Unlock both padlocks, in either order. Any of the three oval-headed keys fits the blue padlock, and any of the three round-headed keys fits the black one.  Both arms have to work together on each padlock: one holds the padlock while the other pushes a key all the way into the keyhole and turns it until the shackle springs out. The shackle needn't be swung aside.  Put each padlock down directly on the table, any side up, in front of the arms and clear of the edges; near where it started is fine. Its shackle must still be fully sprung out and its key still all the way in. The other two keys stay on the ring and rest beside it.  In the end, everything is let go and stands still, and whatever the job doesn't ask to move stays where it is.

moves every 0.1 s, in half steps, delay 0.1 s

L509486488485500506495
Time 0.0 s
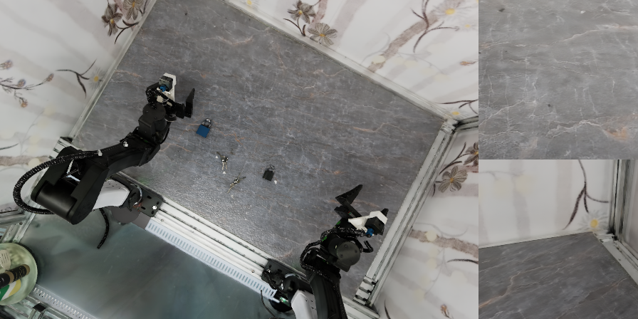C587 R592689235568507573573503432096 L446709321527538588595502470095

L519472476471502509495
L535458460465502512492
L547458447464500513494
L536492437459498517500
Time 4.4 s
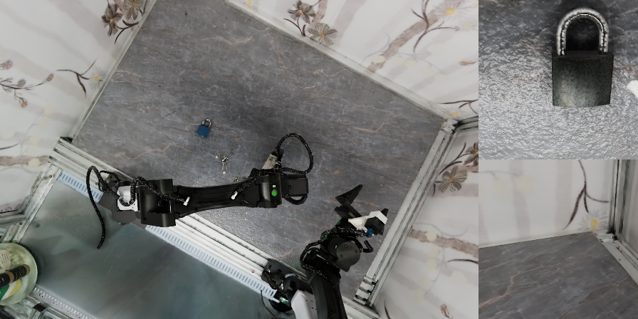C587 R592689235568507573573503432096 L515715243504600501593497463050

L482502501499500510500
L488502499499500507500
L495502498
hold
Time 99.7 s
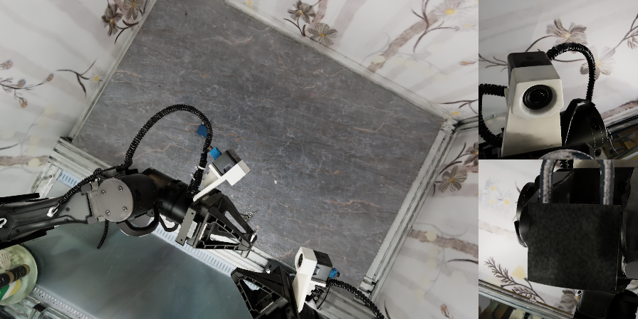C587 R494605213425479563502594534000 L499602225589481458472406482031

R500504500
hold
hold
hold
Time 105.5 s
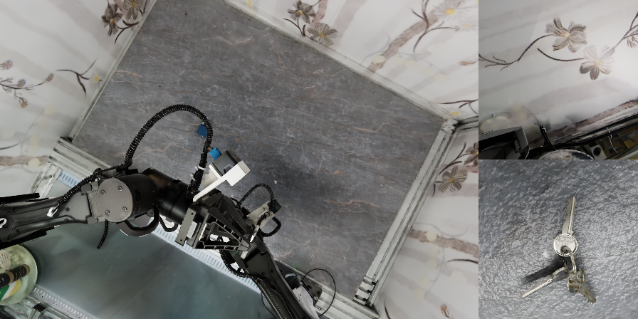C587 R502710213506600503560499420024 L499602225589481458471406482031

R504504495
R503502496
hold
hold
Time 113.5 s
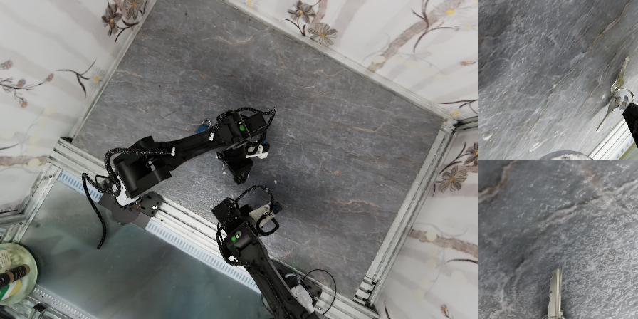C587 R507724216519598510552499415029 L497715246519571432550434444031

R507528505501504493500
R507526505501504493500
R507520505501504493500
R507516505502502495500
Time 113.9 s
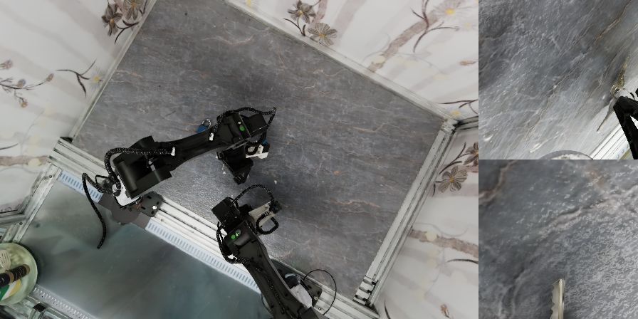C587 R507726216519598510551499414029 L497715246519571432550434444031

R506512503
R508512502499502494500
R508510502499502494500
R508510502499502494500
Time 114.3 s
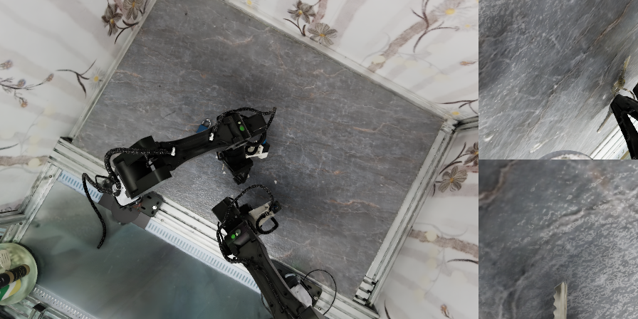C587 R507727216520598510551499414029 L497715246519571432550434444031

R506508503
R504504503
hold
hold
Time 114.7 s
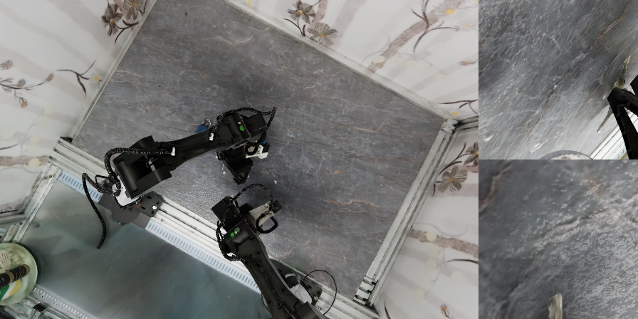C587 R507728216522597510551497414029 L497715246519571432550434444031

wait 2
R498502501
R497504499
R497506499
R497508499
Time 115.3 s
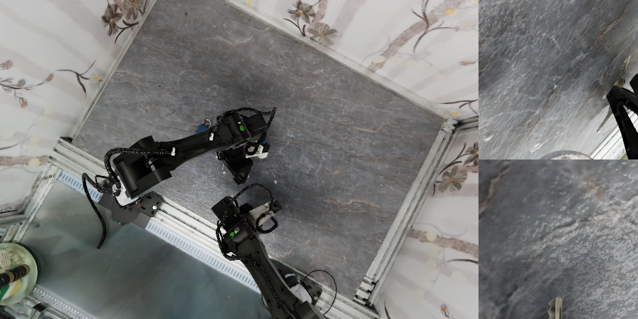C587 R507728216522597510550497414029 L497715246519571432550434444031

R497510499
R498510496
R500508496
R502506495
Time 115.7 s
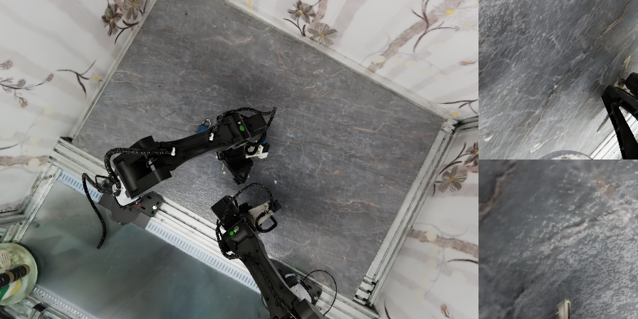C587 R507729217522597511550498414029 L497715246519571432550434444031

R501506493
R502506492
R502506492
R502504492
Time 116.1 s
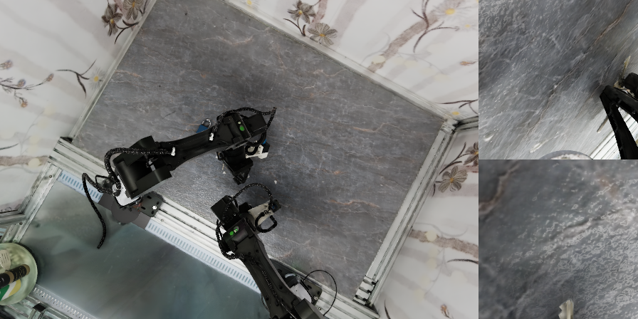C587 R507729217522597510550498414029 L497715246519571432550434444031

R500502496
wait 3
R500498496
R502494495
R501496493
R500496491
R500498491
R501500493
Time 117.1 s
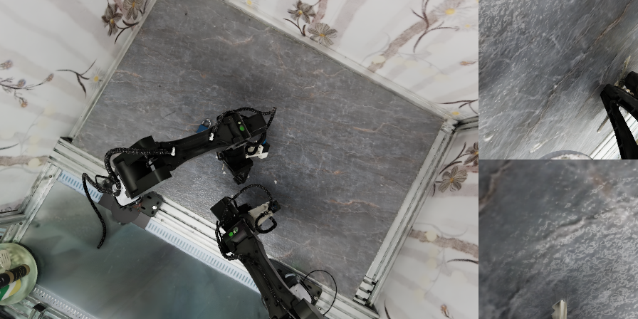C587 R507729216523597511551498414029 L497715246519571432550434444031

R501500493
R501502493
R501502493
R501502493
R501502493
R501502493
R501502493
R501502493
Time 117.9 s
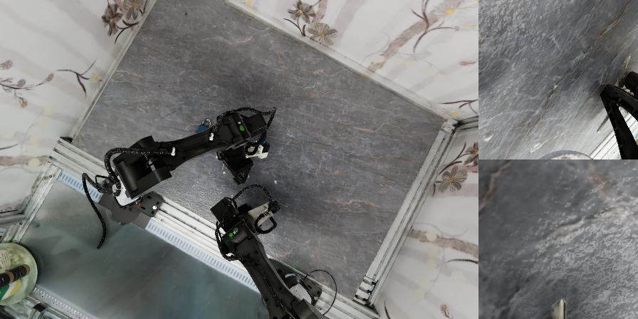C587 R507729216522597512551499414029 L497715246519571432550434444031

R501502493
R501502493
R501502493
R501502493
R501502493
R501502493
R501500493
R501496493
R501490493
R502490492
R501490493
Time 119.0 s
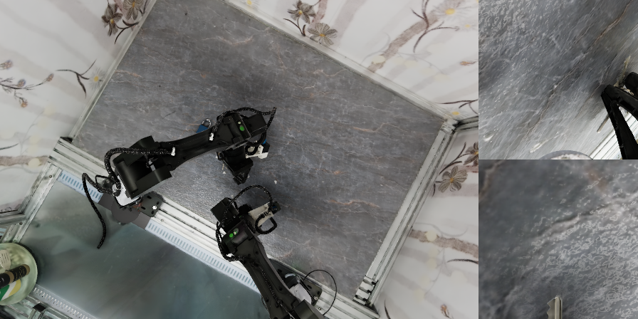C587 R507729215522597510550498414029 L497715246519571432550434444031

R501494497
R501496502
R500500504
R500502504
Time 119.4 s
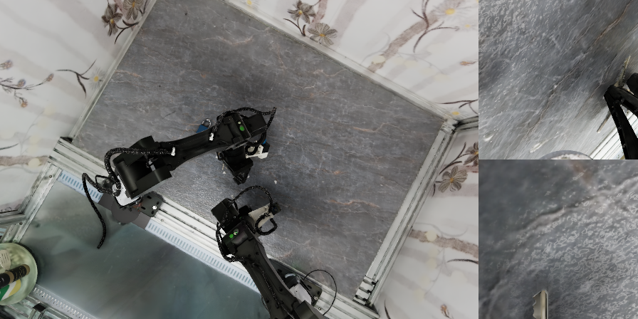C587 R507729214522597509550497414029 L497715246519571432550434444031

R500502504
R500502504
R500502504
R500502504
R500502504
R500502504
R500502504
R500502504
R500502504
R500502504
R500502504
R500502504
R500502504
R501496506
R500490509
R501490511
R501490515
R501494515
R500496513
R499498514
R499502514
R500502513
R499502514
R498502513
R498502513
R499502514
R500502513
R498502513
R498502513
R498502513
R498502513
R498502513
R498502513
R498502513
R498490513
R497478511
R499470510
R497462511
R492470515507498501500
R490480519509498504500
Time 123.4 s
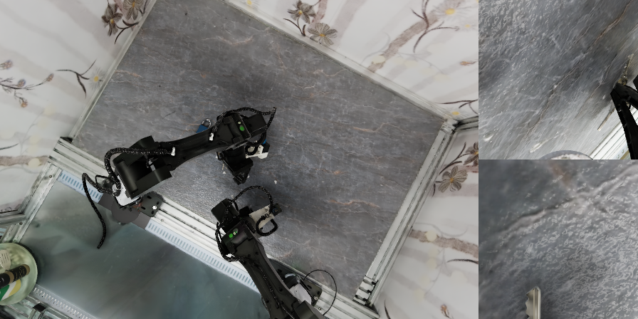C587 R508728213524597506550493414029 L497715246519571432550434444031

R491490521511500503500
R491494521511500503500
R491500521511500503500
R494504519509500504500
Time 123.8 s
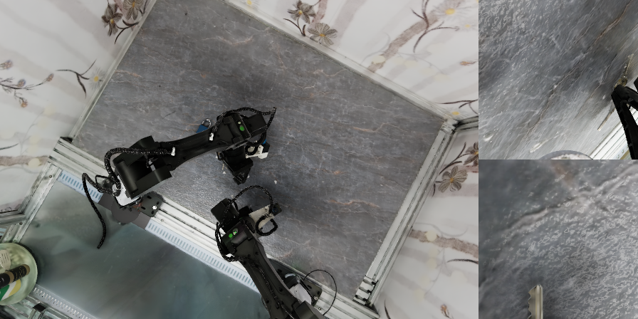C587 R508728213523597507550494414029 L497715246519571432550434444031

R494504519509500504500
R494502519508500502500
R493502517508498502500
R493500517508498502500
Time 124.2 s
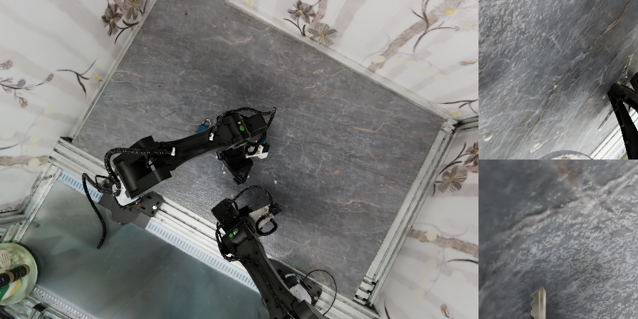C587 R508729213523597507550494414029 L497715246519571432550434444031

R494500515508498502500
R494500515507498501500
R495500516507500501500
R495500516508500502500
R495500516508500502500
R495500516507500501500
R495500516507498501500
R495500516508500502500
R495500516508500502500
R495500516507500501500
R494500515507498501500
R495496516507498501500
R497492515508500502500
R497488515508500502500
R499486514508500502500
R497486515508498502500
R497486515508498502500
R497486515508498502500
R497486515508498502500
R497486515508498502500
R497486515508500502500
R496488514508500502500
R498490513507500501500
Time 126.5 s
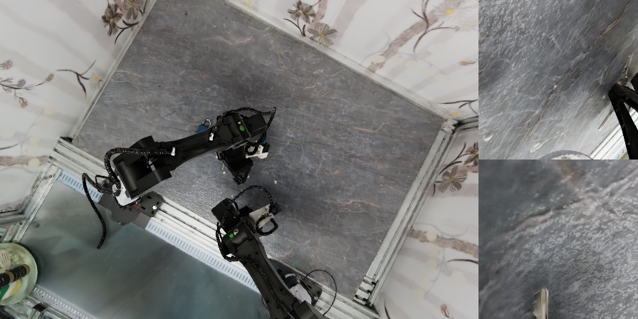C587 R508728214522597508551495414029 L497715246519571432550434444031

R497492511507500501500
R500496509
R499496507
R500498504
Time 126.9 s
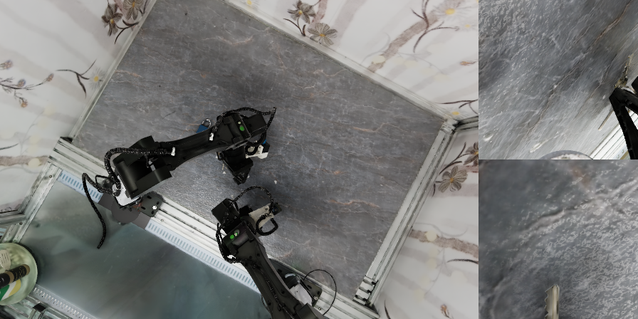C587 R507728215521597510551498414029 L497715246519571432550434444031

hold
hold
hold
hold
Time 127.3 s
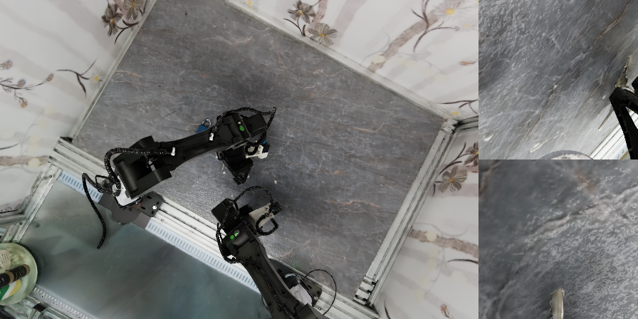C587 R508728215522597511551498414029 L497715246519571432550434444031

hold
R500502500
R501504497
R501506497
R503508496
R504510495
R504512495
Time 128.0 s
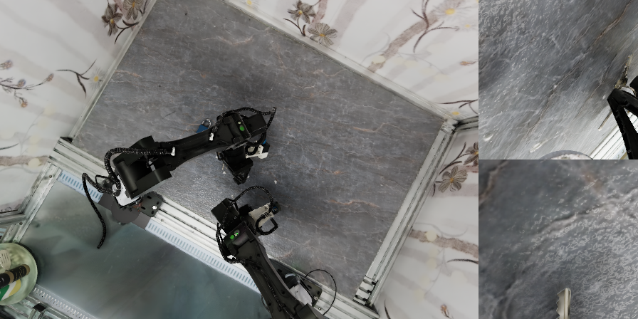C587 R507728216521597512551499414029 L497715246519571432550434444031

R503512494
R503512494
R505512493
R505512493
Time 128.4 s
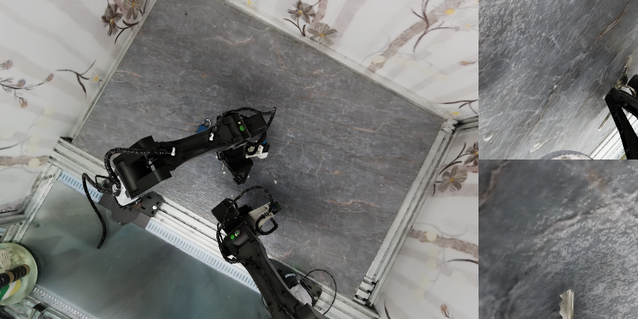C587 R507728216521597512551500414029 L497715246519571432550434444031

R507510492
R507510492
R505510493
R503506496
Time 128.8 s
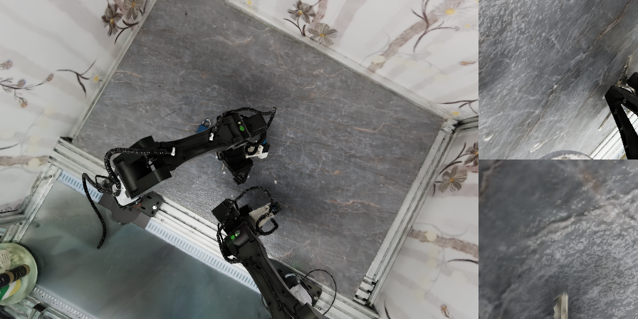C587 R507729215521597512551499414029 L497715246519571432550434444031

R503506496
R503506496
R501504497
hold
hold
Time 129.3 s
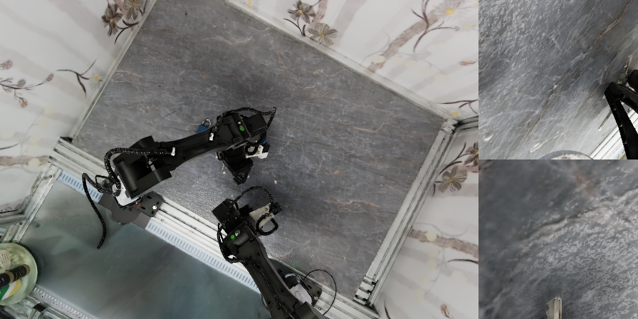C587 R508729215522597511551499414029 L497715246519571432550434444031

hold
R500500500498500501471
R500500500498500501471
R501500497497500499485
R499500498497500499485
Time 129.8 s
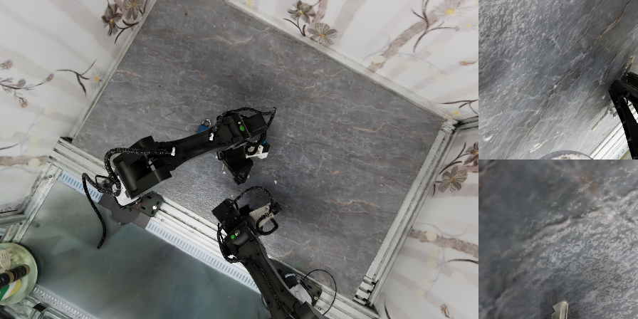C587 R508729215521597511551499414016 L497715246519571432550434444031

R499500498497500499485
hold
hold
hold
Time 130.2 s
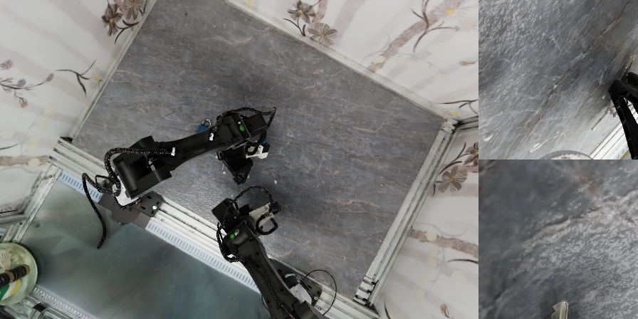C587 R508729215522597511551498414016 L497715246519571432550434444031

hold
R499482498500484500490
R499464498502468499490
R500452500504454498490
R497440504507448501490
R495444507509444500490
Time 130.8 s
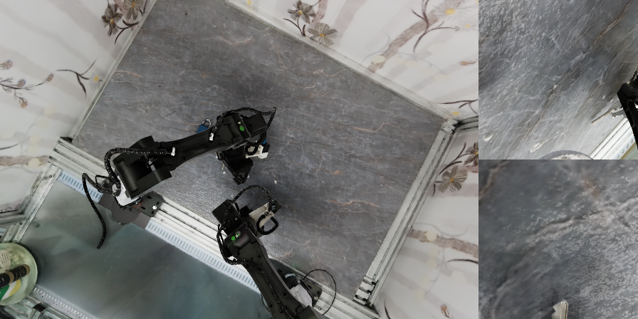C587 R508725215520597513563497422016 L497715246519571432550434444031

R497452506508440498490
R498462508509440495490
R498468508509438495490
R498472508509438495490
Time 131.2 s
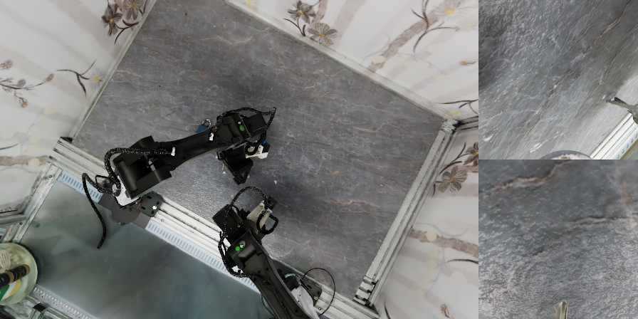C587 R507720215517597518581497441016 L497715246519571432550434444031

R498476508510438497490
R494478510512438498490
R492480514513440500490
R489482517514440501490
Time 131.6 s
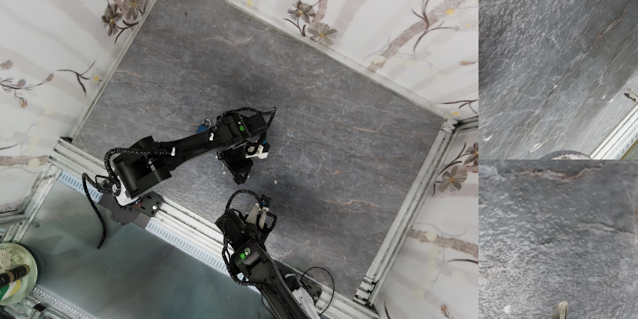C587 R508719214514597522594494466016 L497715246519571432550434444031

R485484519515440503490
R484484518514454504490
R483484518513470507490
R483484518511484508490
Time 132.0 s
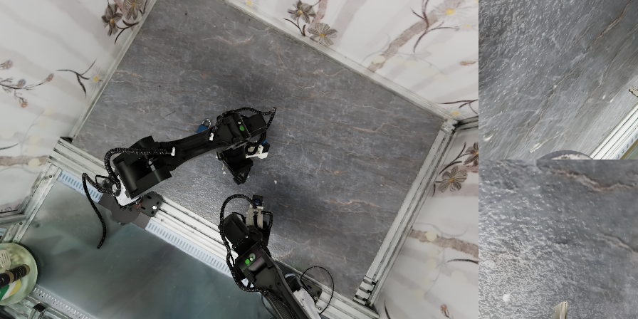C587 R508719214510596526599493488016 L497715246519571432550434444031

R484486516510490510490
R487486514510494510490
R485486515510494510490
R488488511507496510490
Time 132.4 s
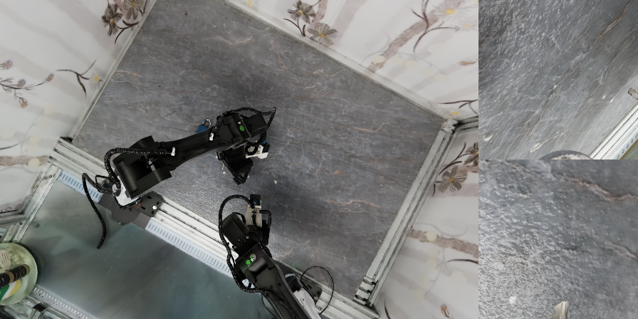C587 R507718215508596528599494491016 L497715246519571432550434444031

R489492508506498506490
R495498503
hold
hold
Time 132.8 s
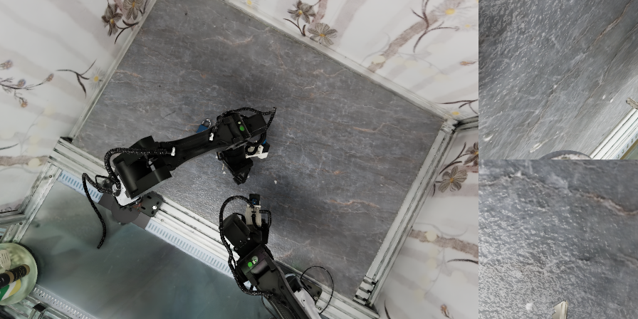C587 R506717216505595530600497492016 L497715246519571432550434444031

hold
hold
R498458496506500515490 L491456512495494487490
R497420495512500530490 L482412521493486474490
R496382484516498542490 L478370523489482463490
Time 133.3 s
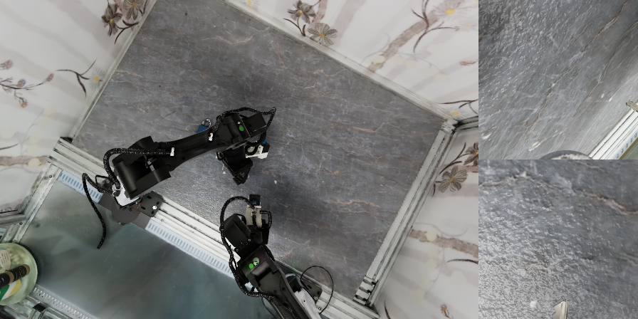C587 R505712216499594534600504492016 L496712247522570432548432445031

R496368475515496544490 L481348524487480459490
R489366467511492542490 L486350512483484461490
R485364465510492540490 L487358500481486465490
R485366460509492538490 L492356498481486465490
